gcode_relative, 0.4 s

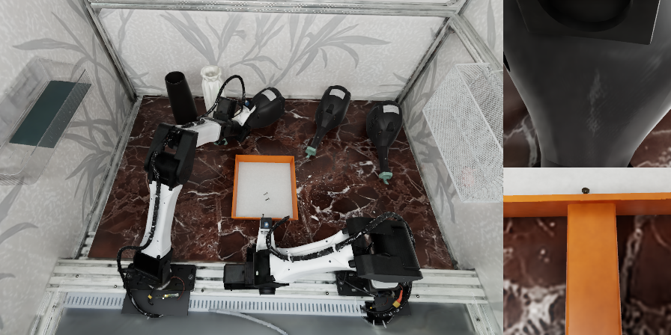R 90 5 25, 62 -1 -79, 0 -100 1, 28. L 555 84 21, 58 -41 -70, -62 -78 -6, 45. Camera -128 41 832, 53 1 -85, 3 -100 0

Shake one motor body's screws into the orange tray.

T1 G91 G1 X0.0 Y0.0 Z0.0 A0.0 B0.0 C0.0 S0.0
T2 G91 G1 X1.9 Y3.0 Z0.3 A-0.1 B0.0 C0.3 S0.0
